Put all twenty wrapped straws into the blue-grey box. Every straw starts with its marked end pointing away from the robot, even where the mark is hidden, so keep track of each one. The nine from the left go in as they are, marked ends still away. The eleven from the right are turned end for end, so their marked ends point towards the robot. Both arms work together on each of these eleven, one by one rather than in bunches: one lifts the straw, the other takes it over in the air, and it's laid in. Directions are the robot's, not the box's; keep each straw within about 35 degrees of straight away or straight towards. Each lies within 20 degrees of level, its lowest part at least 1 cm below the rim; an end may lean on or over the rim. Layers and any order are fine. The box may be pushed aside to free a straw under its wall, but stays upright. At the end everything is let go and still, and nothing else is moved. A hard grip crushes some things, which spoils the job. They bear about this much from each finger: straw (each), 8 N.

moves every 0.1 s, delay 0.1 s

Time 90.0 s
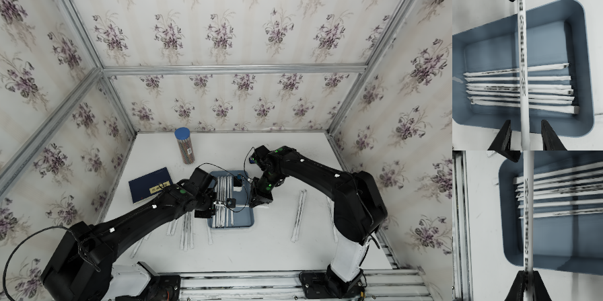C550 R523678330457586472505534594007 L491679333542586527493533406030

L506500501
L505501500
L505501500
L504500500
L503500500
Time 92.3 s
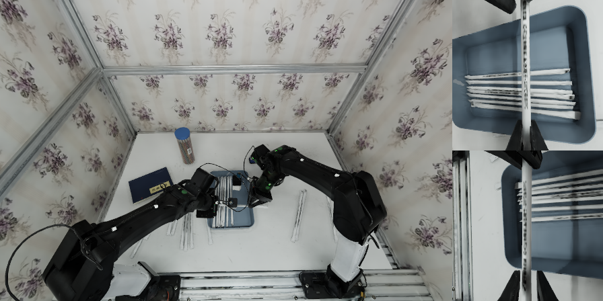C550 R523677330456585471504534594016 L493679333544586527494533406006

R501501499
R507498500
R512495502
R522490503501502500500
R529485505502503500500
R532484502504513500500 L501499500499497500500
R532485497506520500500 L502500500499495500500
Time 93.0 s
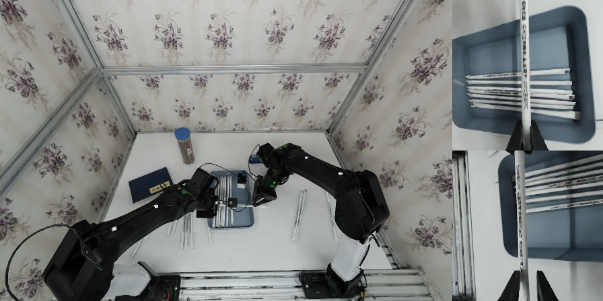C550 R528676332456585472509535593016 L493679333544586527495533406006

R533489492508534499500 L507500500496483500500
R533493497511545498500 L510500501494472500500
R534501502513554496500 L514499503492457499500
R534507509513559495500 L515497508491446498500
R535515513513562494500 L515498510491439496500
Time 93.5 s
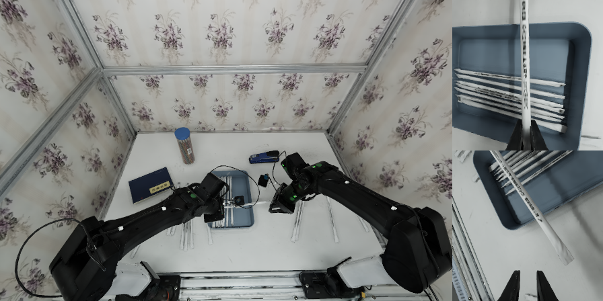C550 R543675324454589498550527582016 L498681330537588530517525405006

R537520515512563494500 L513501510491434495500
R538522514512565492500 L510504508492432494500
R538521513512565492500 L509504507494432493500
R540520513511565491500 L508504507496432492500
R543520512510566491500 L508503506498433491500
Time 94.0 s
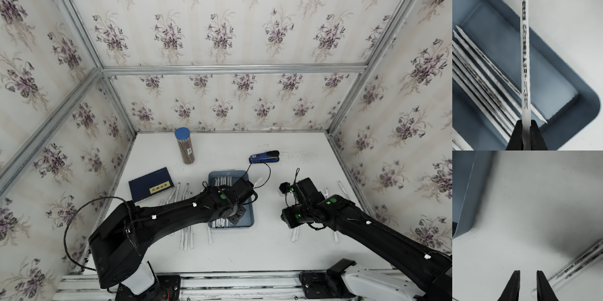C550 R557686321480594529595511529016 L508683329517591537578511438006

R541519510510560491500 L505503506500441492500
R537520507509554492500 L501502505501449494500
R528515506508540494500 L495500504502463497500
R520508507508529496500 L492499505503476500500
R511501508509517498500 L490498504503486502500
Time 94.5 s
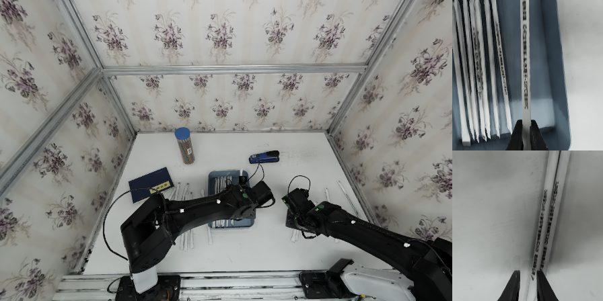C550 R569695320512594532596497472016 L514685329504592539600500490006

R507499507508510499500 L492497504503492504500
R505499506507506499500 L493497505503495504500
R504499505506504499500 L494497505504497505500
R504499504505503499500 L494498504503498504500
R504500504505502499500 L496499502502499503500
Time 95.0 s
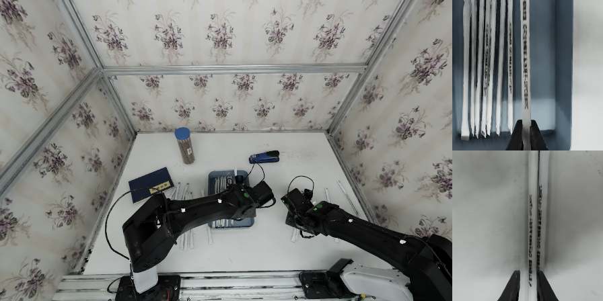C550 R571695321517593534591498459016 L513685330499591540600500502006

R503499503504501499500 L497499501
R501498503503501499500
R499497503
R499498502
R499498501
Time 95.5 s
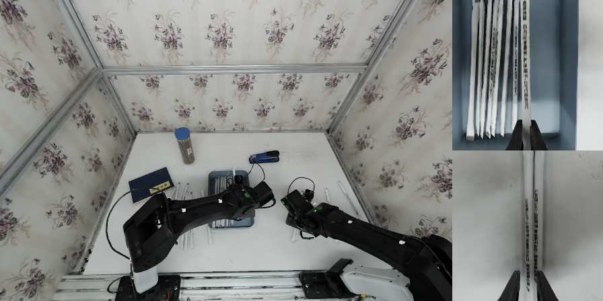C550 R572695322520591536590498457016 L512685330497591542600502503006

hold
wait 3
R499502501500499501500 L499514500
R499504501500498501500 L496529500
R499507501 L493538499
R500511500 L491541499
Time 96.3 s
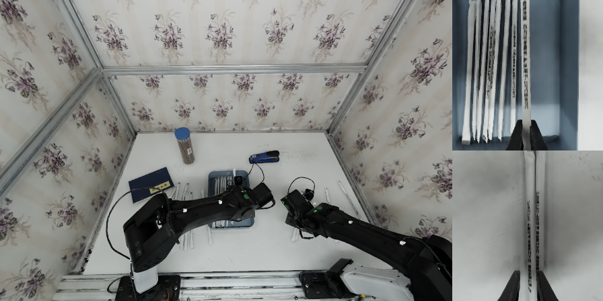C550 R572695323519591538590499457016 L512688330497591542600501503006

R500513499 L496529501
R501513498498498499500 L500518502
R501512498498498499500 L501510503
R501512498 L499508501
R501511498 L497508500
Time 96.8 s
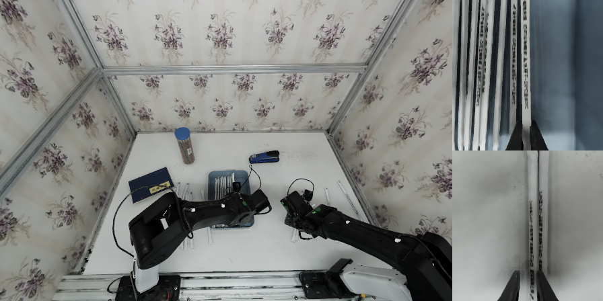C550 R572697323518590539590500457016 L511696330498590543600501503006

R501511498498498499500 L495508499
R501509498 L494509498
R502507497498498499500 L494508498
R502507497497498499500 L495507498
R502507496497498499500 L497504500
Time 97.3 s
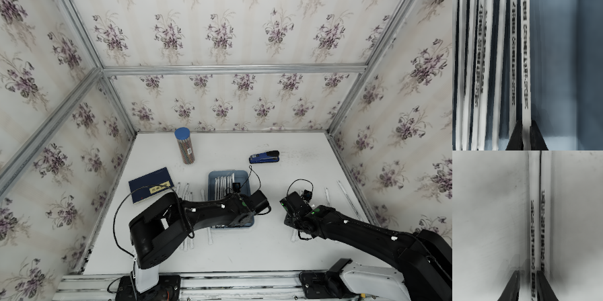C550 R571698324518590539591500458016 L511697330498590543600501502006

R502507496497499499500 L499502500
R502507496
R502506496
R502506496
R501506496
R501506496
R501506496
R501506496
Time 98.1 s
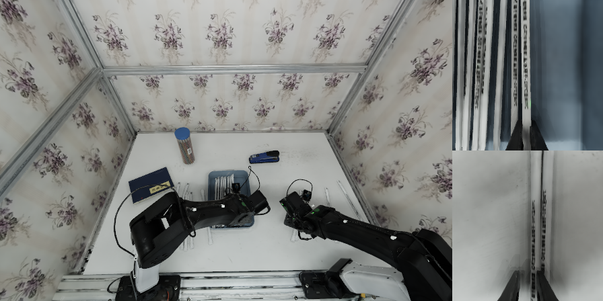C550 R571699324518590539591499459016 L510698330498591542600502502006

R501506496
R502506496
R501505498
R500503499
R497503501
R494503502
R491503503
R488503503
R487503502499500503500
R487502503499500504500
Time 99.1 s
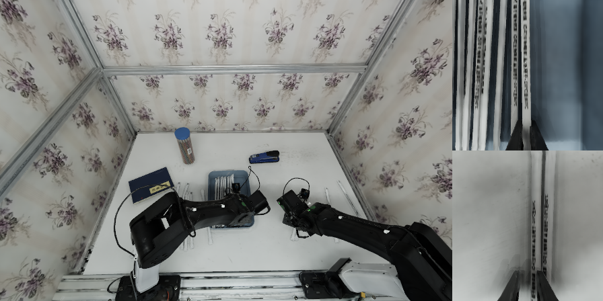C550 R571699325522590538591495459016 L510698330498591542600502502006

R488502502499501505500
R488502502499501506500
R488499502499501506500
R488496502499500506500
R488491502499500506500
R488487501499500506500
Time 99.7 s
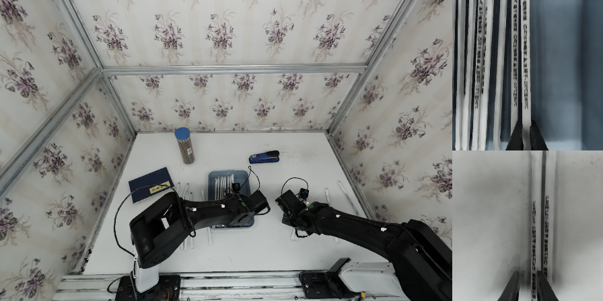C550 R571699325524589538591493459016 L510698330498591542600502502006

R491487499499500506500
R495487498500501505500
R500488496501501504500
R504491495501501503500
R504493495
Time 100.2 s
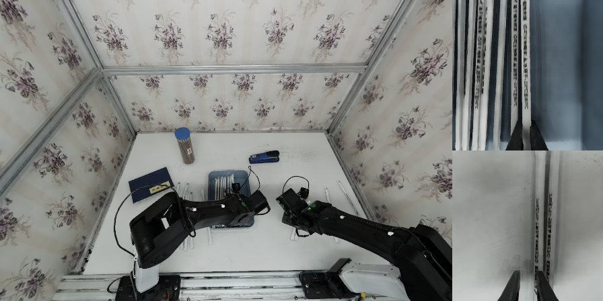C550 R570696324519591538592497460016 L510698330498591542600502502006

R503497494
R502498496
R502499497
R501498497
R501498497
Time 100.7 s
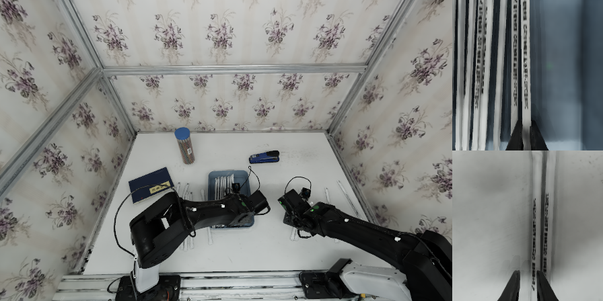C550 R570695324519590538592498460016 L510698330498591542600502502006

R500498498
hold
hold
hold
hold
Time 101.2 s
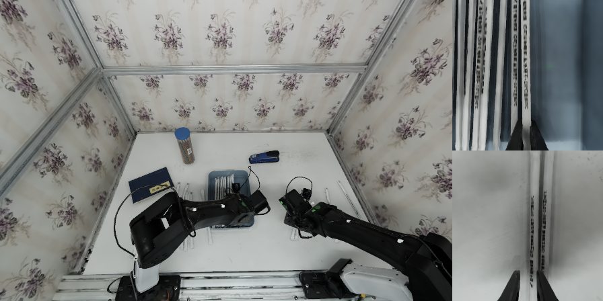C550 R570695323518591537591498460016 L510698330498591542600502502006

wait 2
R501501501
R503504500
R503507500
R502508500
R500506501
R499503502
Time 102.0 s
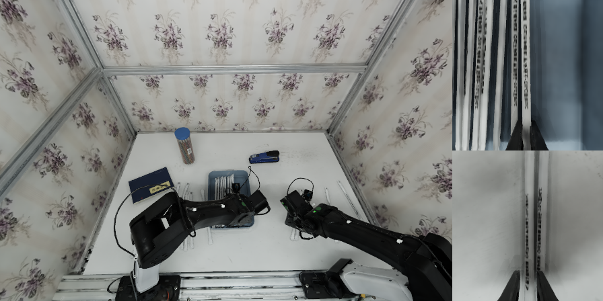C550 R572696322519591537591498459016 L510698330498591542600502502006

R499502502
R499502502
R499502501
R499502501
R499502500
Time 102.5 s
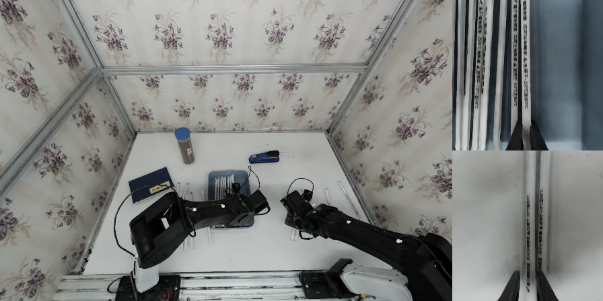C550 R572697323518591538591499459016 L510698330498591542600502502006

R500502500
R500502500
hold
hold
hold
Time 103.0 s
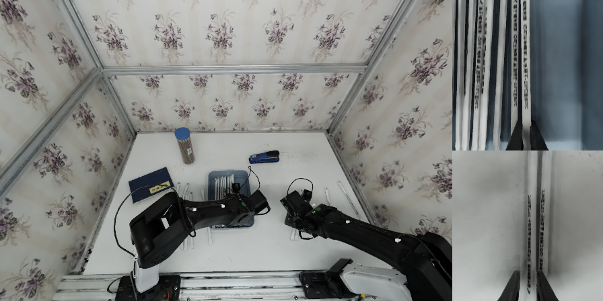C550 R571697323518591538591499459016 L510698330498591542600502502006

hold
R500502499
R500503499499501500500
R500506499
R500507500
R500507500
R499506501
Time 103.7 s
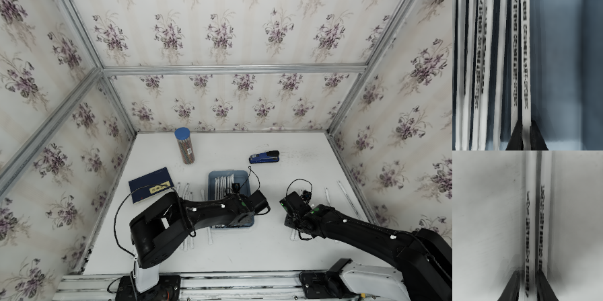C550 R572699322519591536591498459016 L510698330498591542600502502006

R499503502
R499502501
hold
R501502499
R501502499
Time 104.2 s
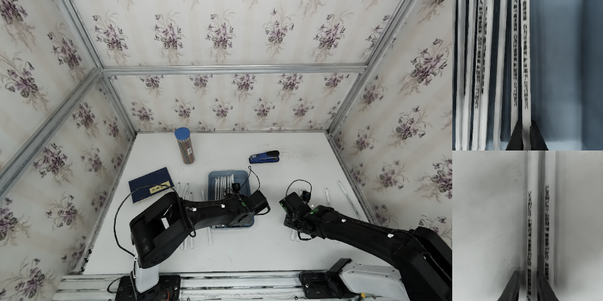C550 R571700323518591537591499459016 L510698330498591542600502502006

R501502499
R501502499
R501502498
R501502498
R501502498
R501502498
R501502498
R501501498
R500501499 L500500500500500500511
R500500500 L500500500500500500511
R500500500499500500492 L500500500500500500507
R500500500500500500492
hold
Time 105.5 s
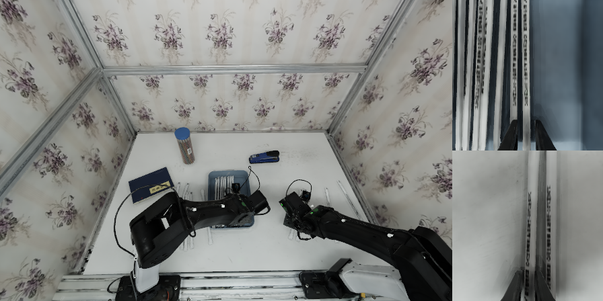C550 R571700323517591538591500459010 L510698330498591542600502502017

R501500498
R502500498
R502500498
R501489498 L499487500500503501500
R501476499 L497474500500505501500
R496455500500494500500 L493452500501517503500
R487435506502489503500 L491428502502528503500
